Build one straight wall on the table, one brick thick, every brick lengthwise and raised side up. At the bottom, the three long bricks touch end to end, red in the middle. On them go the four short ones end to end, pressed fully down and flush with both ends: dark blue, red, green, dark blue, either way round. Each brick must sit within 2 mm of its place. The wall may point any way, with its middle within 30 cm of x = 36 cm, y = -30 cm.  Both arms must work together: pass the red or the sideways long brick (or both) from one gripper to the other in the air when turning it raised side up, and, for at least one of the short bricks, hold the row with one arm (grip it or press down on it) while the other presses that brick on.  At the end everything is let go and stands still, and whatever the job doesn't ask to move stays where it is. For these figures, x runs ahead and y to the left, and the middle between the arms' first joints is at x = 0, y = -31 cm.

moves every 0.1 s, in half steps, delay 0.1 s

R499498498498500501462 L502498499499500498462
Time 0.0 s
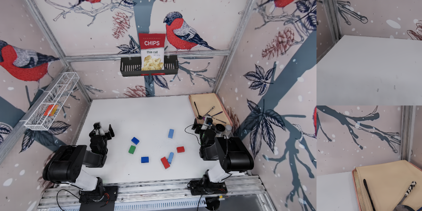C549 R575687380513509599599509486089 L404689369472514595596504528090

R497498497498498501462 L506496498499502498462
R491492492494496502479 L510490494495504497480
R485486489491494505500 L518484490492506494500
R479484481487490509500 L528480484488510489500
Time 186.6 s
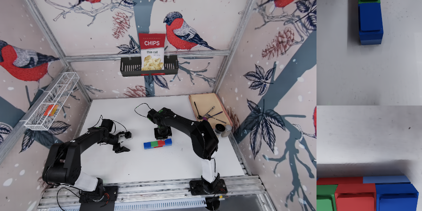C549 R509699348503600497599497511000 L453702341569572507510501400071

R541496507505488509500 L577548516499488493500
R515492505507490508500 L567560519499488490500
R506492500507492508500 L563562525502488490500
R502490499507494508500 L562548526504490489500
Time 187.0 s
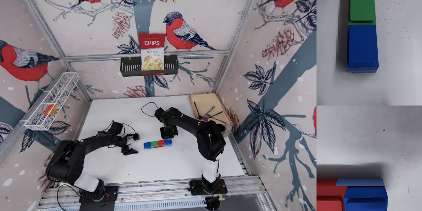C549 R516700349502600498599498513000 L464709340570571507512497401071

R502488499504496507500 L565532529508492488500
R503488497504496507500 L557518530508494488500
R502488499504496507500 L549514526508496488500
R500490497502498506500 L534510521506496492500
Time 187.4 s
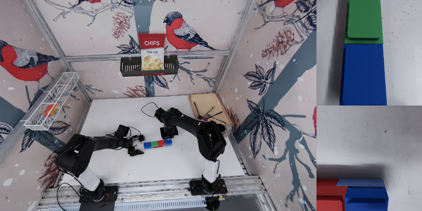C549 R516700349501600499599499515000 L473715342574567509514497401071

R499494498 L525508513505496493500
L517506507
L511508504
L510510502
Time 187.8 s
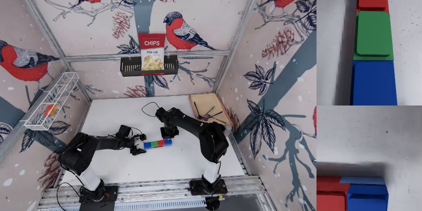C549 R516699349499600500599501516000 L475715344576564512516499401071

L508510501
L506510498
L503506500
hold
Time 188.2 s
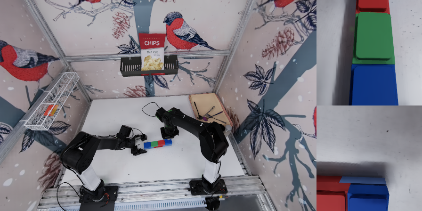C549 R516699349498600500599502516000 L476716344576564512516499401071

hold
hold
hold
hold
L500500500498502501460
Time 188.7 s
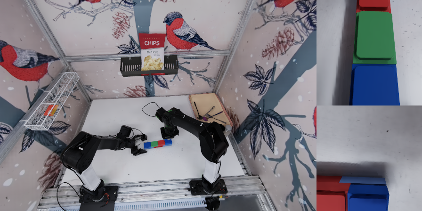C549 R516699349498600500599502516000 L476716344576564512516499401071

L500500503498502501460
R501508504 L500500503500502500470
R499516508502498499500 L501496504500500500490
R499526508 L501496504502500499492
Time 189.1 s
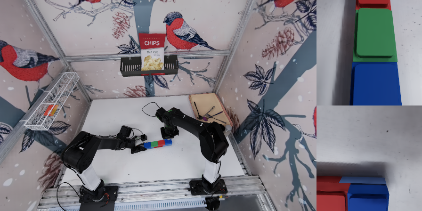C549 R516699349498600500599502516000 L476717344575565511516498401032

R499536508 L501496504500500500492
R498540507 L501496504502500499492
R498542507 L501496504
R498540507 L500496503
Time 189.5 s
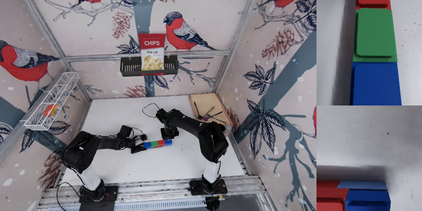C549 R516702350498600500599502516000 L476717344575565511516498401031

R500540506 L500496503
R498550507
R500560506
R500570506
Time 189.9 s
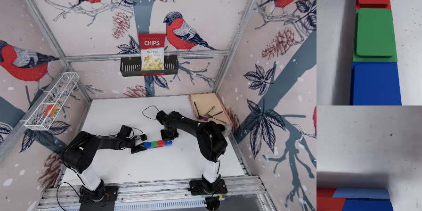C549 R516707350498600500599502516000 L476717344575565511516498401031

R501580504
R501594504
R501604504496498495500
R501602504495498494500
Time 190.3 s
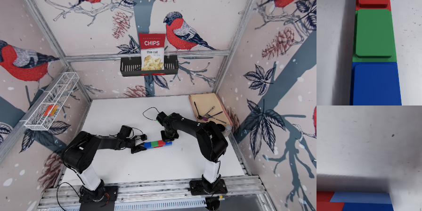C549 R516708350496600502599503516000 L476717344575565511516498401031

R500598506495498494500
R500596506495498494500
R500596506495498494500
R500596506495498494500
R498596507495498494500
R498596507496498493500
R500596506496498493500
R500596506496498493500
R498596507496498493500
R499594508496498493500
R499586508496498493500 L503498500500502500540
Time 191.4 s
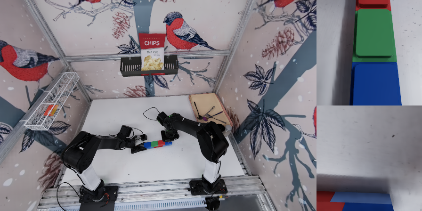C549 R516708350496600502599504516000 L476716344575565511516498401031

R500580506496498493500 L503498500500502500540
R500558506496498493500 L500500500500500500526
R498534507495498494500
R498504507493498492500 L492500497497500503500
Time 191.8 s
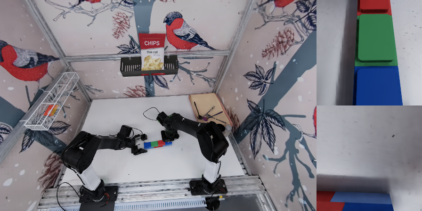C549 R516708350496600502599504516000 L477716345576564512516500401070

R500474506495498494500 L486500493497500505500
R494444505498498494500 L474492491497500508500
R490418504 L459482493495498512500
R476402497 L445464492493496517500
